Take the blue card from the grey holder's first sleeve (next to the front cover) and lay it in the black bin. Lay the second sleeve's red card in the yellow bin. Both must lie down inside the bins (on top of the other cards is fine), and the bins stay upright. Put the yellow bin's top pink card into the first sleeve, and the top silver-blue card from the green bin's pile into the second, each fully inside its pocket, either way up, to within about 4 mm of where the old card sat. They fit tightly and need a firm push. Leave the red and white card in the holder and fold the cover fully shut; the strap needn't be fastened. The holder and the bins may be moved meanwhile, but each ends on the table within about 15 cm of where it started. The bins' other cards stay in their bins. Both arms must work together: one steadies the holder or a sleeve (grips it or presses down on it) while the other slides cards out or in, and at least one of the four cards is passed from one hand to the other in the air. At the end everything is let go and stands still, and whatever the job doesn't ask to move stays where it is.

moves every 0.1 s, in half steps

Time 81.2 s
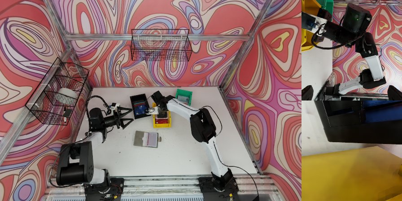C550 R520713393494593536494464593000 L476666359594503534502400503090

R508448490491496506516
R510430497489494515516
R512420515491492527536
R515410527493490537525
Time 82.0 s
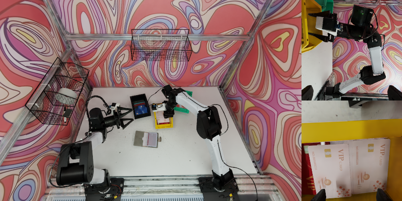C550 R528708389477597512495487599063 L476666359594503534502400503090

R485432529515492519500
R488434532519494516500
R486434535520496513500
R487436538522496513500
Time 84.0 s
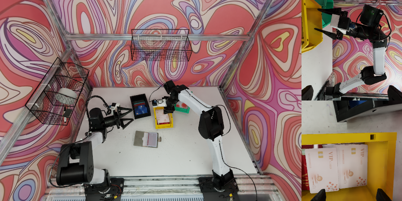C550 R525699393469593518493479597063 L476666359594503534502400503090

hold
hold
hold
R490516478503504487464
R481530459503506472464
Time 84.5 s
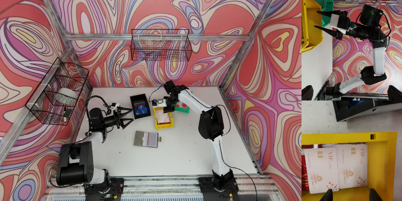C550 R526699393469593518493479597046 L476666359594503534502400503090

R488530462504508474481
R486526460506508474472
R498528469508512475472
R507524478510514475490
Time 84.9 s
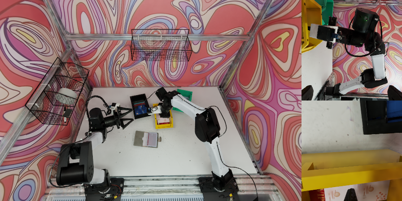C550 R521707384483597517490481598000 L476666359594503534502400503090

R509520487510512481500
R509514496510508489500
R510514497507506494500
R510512497507506494500
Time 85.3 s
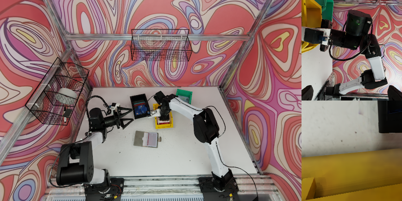C550 R521712383488598519492480598000 L476666359594503534502400503090

R506504500507504496500
R506502498507504496500
R505504497505504497500
R504506493505504497500
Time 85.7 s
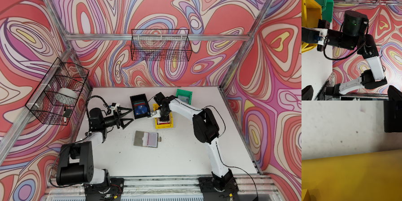C550 R522714383489597519493480598000 L476666359594503534502400503090

R505502495505502497500
R505500495505502497500
R507498494
R507498494
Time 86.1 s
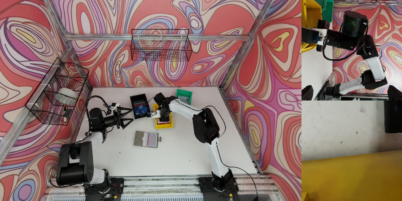C550 R522715383488597520493479597000 L476666359594503534502400503090

R507498494
R507498494
R507498494
R505498495
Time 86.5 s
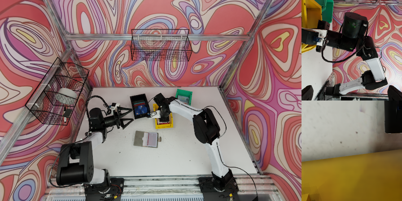C550 R522715383489597522493477597000 L476666359594503534502400503090

R505498495
R505498495
R505498495
R505498495
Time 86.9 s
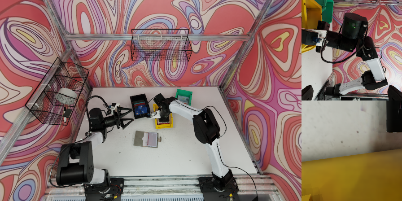C550 R522715382490597522493477597000 L476666359594503534502400503090

R503498495
R503498497
R501498498
hold
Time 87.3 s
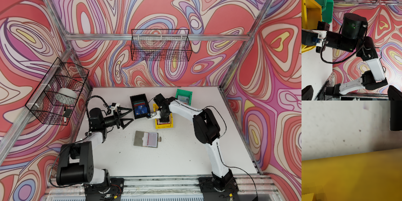C550 R522715382490597522493478597000 L476666359594503534502400503090

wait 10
R499498496
R499498490
R501498489
R498498486
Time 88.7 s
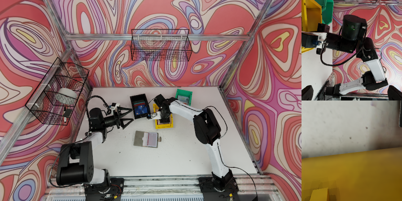C550 R523715380491597520493479597000 L476666359594503534502400503090

R497498488
R494498491
R491496498505500505500
R489496505505502505500
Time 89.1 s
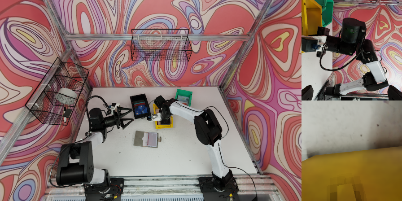C550 R524715377492598520492480598000 L476666359594503534502400503090

R489496507505502505500
R490496509505500505500
R490496509505500505500
R490496509505500505500
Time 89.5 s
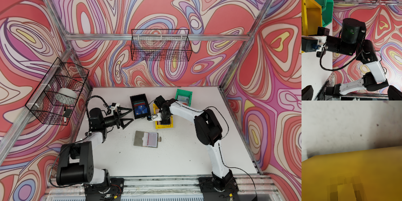C550 R524715377492598520493479598000 L476666359594503534502400503090

R490496509505500505500
R491496506
R495496503
R498498501
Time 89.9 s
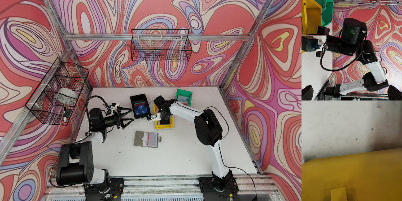C550 R523715378490597522493477597000 L476666359594503534502400503090

R500498500
hold
hold
R500476500
R500454500
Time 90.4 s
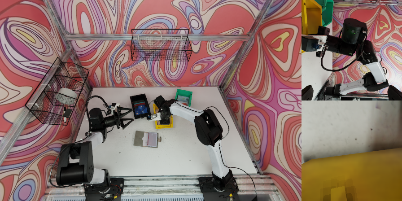C550 R523714378490597522493477597000 L476666359594503534502400503090

R509438504494498508527
R517426510490496517527
R530430511484494527540
R541438514479492530536
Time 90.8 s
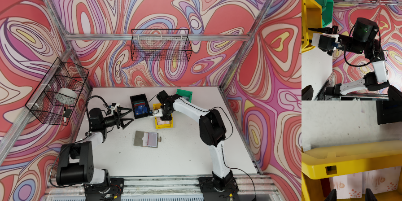C550 R525705380482597519495479598045 L476666359594503534502400503090

R531460508481492523525
R510476497488490516507
R495488487490490509500
R488492487493490506500
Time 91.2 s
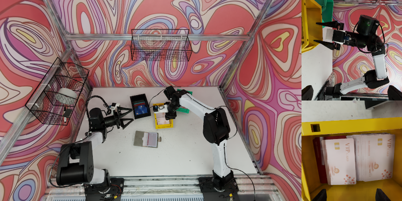C550 R529702382476596514496484599061 L476666359594503534502400503090

R489490490495494505500
R490490494497494505500
R491492496497496505500
R496496499
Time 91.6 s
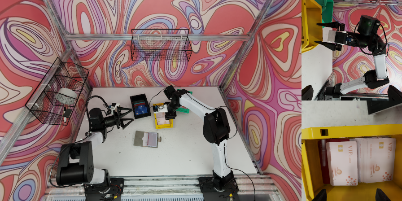C550 R528701381474596513494485599061 L476666359594503534502400503090

R498500499
hold
R502504499
R502504501
R501504502
R501504502
R501504502
R501504502
R501504502
R501504502
R502504501
R502504501
R502504501
R502504501
R502504499
R500504500
R500504500
R490516494501500487500
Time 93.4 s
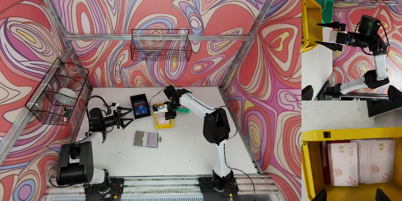C550 R528700381473595512494486599061 L476666359594503534502400503090

R478528487500500477500
R470540481501500471500
R474546478500500469500
R492538484499504473500
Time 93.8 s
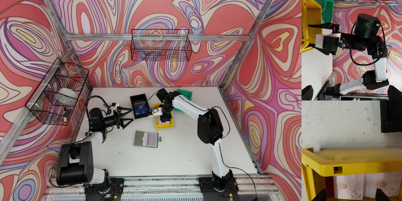C550 R521705378482598512488486598061 L476666359594503534502400503090

R505530497501506481500
R509526504501506487500
R509526504501506489500
R507524504500504492500
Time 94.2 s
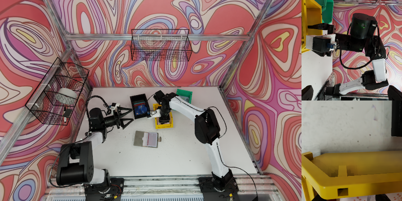C550 R521708377487599511489487598061 L476666359594503534502400503090

R508524506500504494500
R506524507503504495500
R504526507503504495500
R504530507503504495500
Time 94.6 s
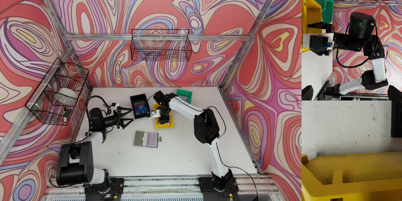C550 R520709378487598513489486598061 L476666359594503534502400503090

R509532504500504494500
R510530499498504494500
R512526497498504492500
R512524497498502492500
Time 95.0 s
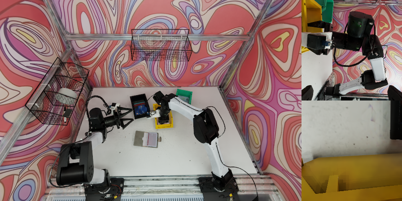C550 R520710379487598513489486598061 L476666359594503534502400503090

R512522497498502492500
R512520497498502494500
R509518496498502494500
R508512498
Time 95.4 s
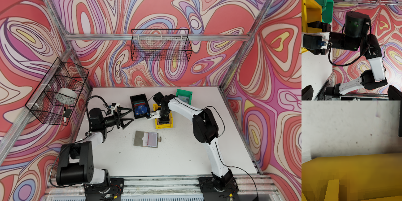C550 R521712379489599512489486598061 L476666359594503534502400503090

R504506499
R502504499
hold
hold
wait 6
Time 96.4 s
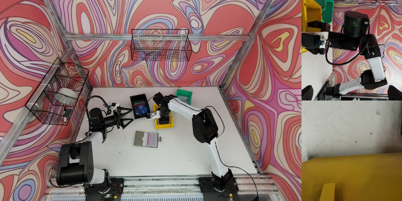C550 R521713379490599513490486599061 L476666359594503534502400503090

hold
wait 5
R499502498492500500500
R499506498485500500500
R495510497488500501500
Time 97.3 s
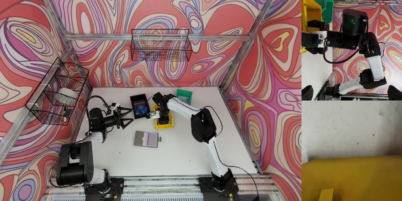C550 R521714379492599509490490599061 L476666359594503534502400503090

R497514495492500502500
R499510496
R498514499
R497516497
R499514496
R499514496
R499514496
R499514496
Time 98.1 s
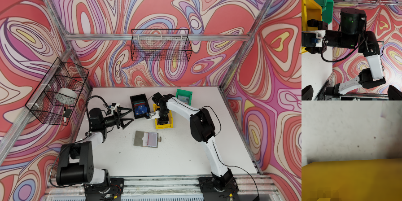C550 R521715379492599508489491599061 L476666359594503534502400503090

R498514494
R499514496
R499514496
R501512496
